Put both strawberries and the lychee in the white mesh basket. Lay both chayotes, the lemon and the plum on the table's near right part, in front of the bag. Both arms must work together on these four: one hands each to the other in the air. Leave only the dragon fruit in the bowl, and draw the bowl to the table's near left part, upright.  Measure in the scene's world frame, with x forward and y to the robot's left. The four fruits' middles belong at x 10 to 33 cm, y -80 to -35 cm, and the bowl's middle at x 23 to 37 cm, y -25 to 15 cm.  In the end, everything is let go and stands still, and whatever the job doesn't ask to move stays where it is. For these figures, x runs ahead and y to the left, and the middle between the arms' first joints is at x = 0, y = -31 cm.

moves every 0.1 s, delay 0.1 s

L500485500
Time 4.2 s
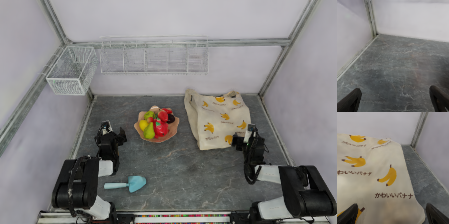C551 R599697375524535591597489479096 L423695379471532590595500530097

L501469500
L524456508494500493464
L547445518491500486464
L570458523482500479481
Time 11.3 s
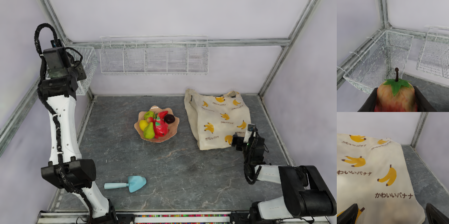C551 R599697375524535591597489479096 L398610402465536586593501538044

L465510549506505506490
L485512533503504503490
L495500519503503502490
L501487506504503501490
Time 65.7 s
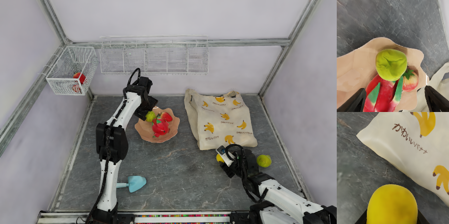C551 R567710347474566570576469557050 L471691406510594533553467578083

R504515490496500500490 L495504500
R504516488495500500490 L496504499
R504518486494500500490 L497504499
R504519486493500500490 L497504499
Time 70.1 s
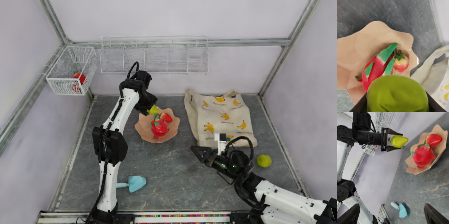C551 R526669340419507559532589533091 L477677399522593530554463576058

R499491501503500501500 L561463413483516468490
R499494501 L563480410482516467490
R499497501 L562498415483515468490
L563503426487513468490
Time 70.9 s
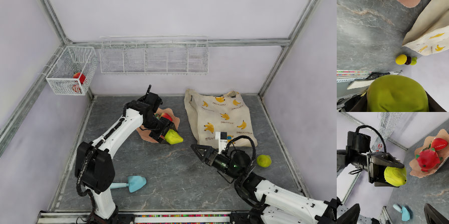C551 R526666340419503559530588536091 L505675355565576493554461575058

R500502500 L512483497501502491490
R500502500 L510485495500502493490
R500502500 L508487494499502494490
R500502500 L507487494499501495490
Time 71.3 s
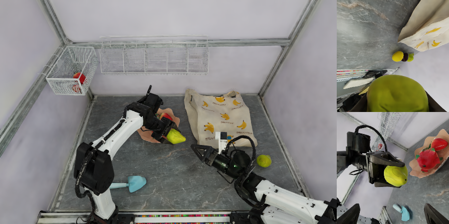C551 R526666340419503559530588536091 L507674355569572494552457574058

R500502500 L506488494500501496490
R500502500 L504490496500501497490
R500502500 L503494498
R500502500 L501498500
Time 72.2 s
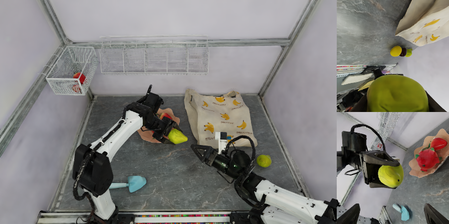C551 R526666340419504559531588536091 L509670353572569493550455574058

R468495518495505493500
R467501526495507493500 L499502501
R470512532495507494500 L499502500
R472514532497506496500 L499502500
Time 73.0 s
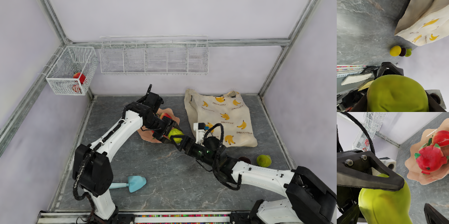C551 R507669352422518560541587527091 L509670353572569493550455574058

R500492504503502503500 L500502500
R501495504502502502500 L500502500
R501496503502502502500 L500502501
R501496503502502502500 L500502501
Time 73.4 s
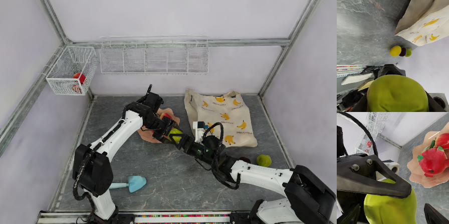C551 R506667352422516560540587528091 L509670353572569493550455574058

R501497503501502502460 L500502501
R501499502501501501460
R501501501500501500460
R500500499500500501460 L500502500
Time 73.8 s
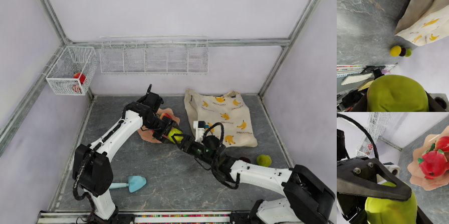C551 R506667353423514562539587529056 L509670353572569493550455574058

R500500499500500501460 L500502500
R500500499500500501460 L500502500
L500502500
L500502500500500500530
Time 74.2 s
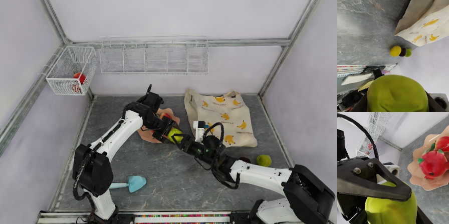C551 R506667353423514562539587529056 L509670353572569493550455574058

L499502500500500500530
R511498491 L489492501500500500525
R522501482 L479482502
R537507473501497488490 L472479509508509506488
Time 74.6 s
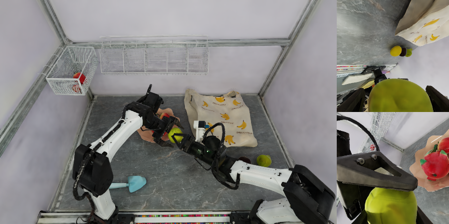C551 R507666352423512562538588530056 L508669353572569493551455573086

R545508468504494478490 L467480517516518512488
R541522473507490462490 L476499521523528520493
R534543478507487449490 L482519520527534527500
R528562481505484439490 L485531519529537531500
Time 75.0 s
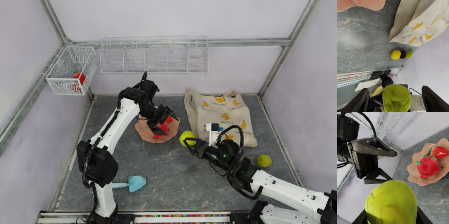C551 R519661345423517562548578539056 L502662363564576497565448555075

R528563481506482436490 L487532521531539532500
R533560478506477438490 L489528525533541533500
R536559477506474439490 L488525531534541533500
R540562477504470441490 L487525537533542534500
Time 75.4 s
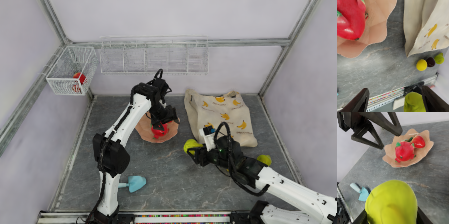C551 R524674341433551554574539555056 L501671370540592502591460511075

R543562476502467443490 L487526540531542535500
R545562475500465445490 L488526546529543537500
R544560474498463447490 L489526549527543539500
R537560477497470459490 L491524553524543540500
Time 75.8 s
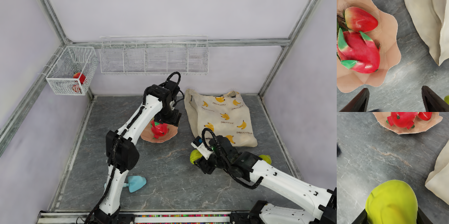C551 R533691337454579540564498577056 L500680380514598516593492463075

R530560481496478470490 L491523554522543542500
R522552485496487482490 L490522553521542543500
R517546487496492488490 L487522550519541544500
R511531491497496493490 L486518542516532536500
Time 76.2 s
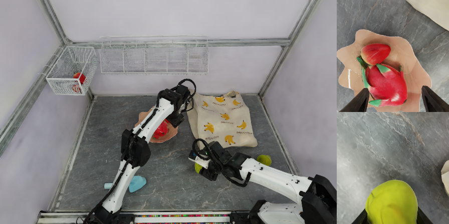C551 R540708333470590532545484588056 L501691394490594533564532430075

R507521494498497496490 L487517537513523528500
R507514493497498497490 L489511527509513518500
R508511491495499496490 L493502520508507511500
R510510489494499495490 L495498514506503506500
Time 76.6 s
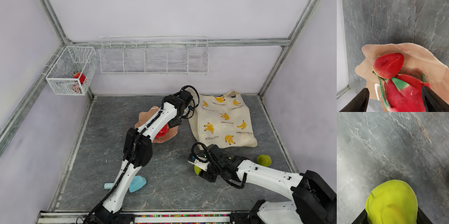C551 R539712334469589534543481588056 L499697402478587545535550420075

R511511488494499495490 L495498509505501504500
R511510487494499495490 L494499507504499503500
R512510487494499495490 L494499506503499503500
R512510487493500495490 L496496505503499502500
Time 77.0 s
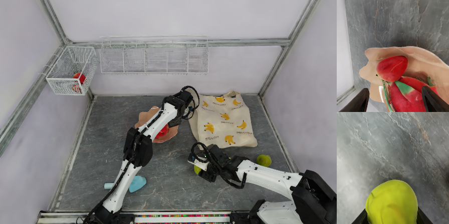C551 R539713334469589534542481589056 L499697403477585547531552421075

R510509489494500495490 L498496503503499501500
R507506491496500497490 L499497502
R505505494497500497490 L499498501
R504503495497500498490 L499497500
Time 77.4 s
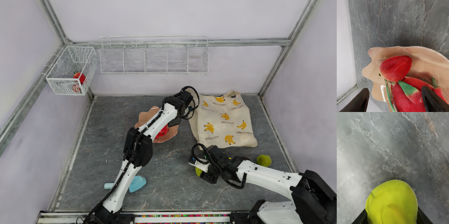C551 R541714332472591531542483589056 L498697404475584549530555422075

R503502497 L500497499
R502502498 L501497499
L500497499
L500497499
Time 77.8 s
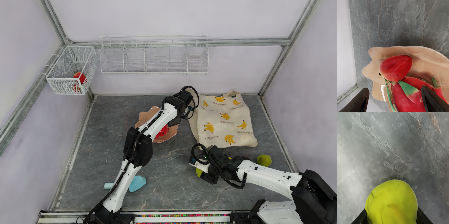C551 R542715332473592529541483590056 L498697404475583549530555422075

L500497499
L500497499
L500497499
L500497499
R500500499500500500525 L497508505500500502500
R500500499500500500525 L494518511501501506500
R500499499500500500521 L491530518501501506500
R497496503 L487543525500501506500
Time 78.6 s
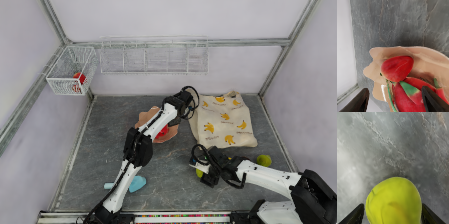C551 R543716330475593527541485590079 L498697405475582551530556423075

R497481503503500502500 L486548523498501505500
R498467503503500503500 L486548520497501505500
R499447503504501504500 L492534512498501504500
R499432505506502505500 L498522508499502503500
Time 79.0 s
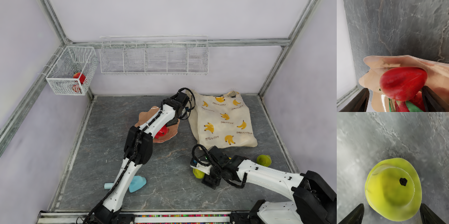C551 R544713329477594524540486590079 L494705411472582551529557423075

R511432506505511506517 L500518504499502502500
R523438506502519505517 L500518503498502503500
R534451506500527505509 L499518502498501503500
R536458508500531506500 L499516502498501502500
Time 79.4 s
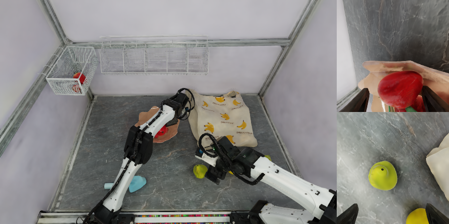C551 R548694331474592530550486585096 L494706412472581551528558424075

R537462510501534507500 L499515502
R537462513502535508500 L499510502
R536460515504536508500 L499505501499500501460
R535460516505536508500 L499505501499500501460
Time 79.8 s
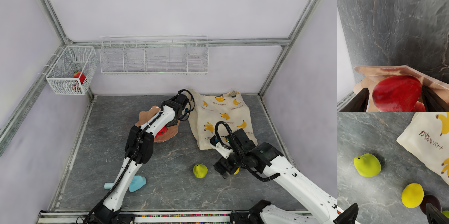C551 R559684333481592534576492565096 L494709412472581551527558423065

R535460515505536508500 L499503501499500500460
R536460516505536508500 L499501499499500500460
R533463515505532507500 L501486499499500499460
R528466513505528506500 L504471499500500499460
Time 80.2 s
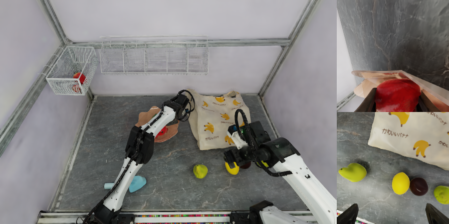C551 R571675336488591539594497534096 L494710413471581551526558423049

R517477510505519503500 L498450496502497496490
R509484508505511502500 L490436491504494494490
R504488507506506501500 L468431483508488488490
R502487508507504501500 L450420479513482481490
